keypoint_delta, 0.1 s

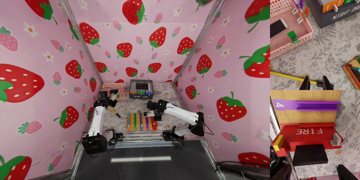R 205 733 275, 11 99 11, -2 -11 99, 77. L -200 684 408, 30 77 56, 88 0 -48, 22. Camera 893, 0 77 63, 100 0 0

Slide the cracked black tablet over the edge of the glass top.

R522500503489499489498502498 L510502514480499514519499492
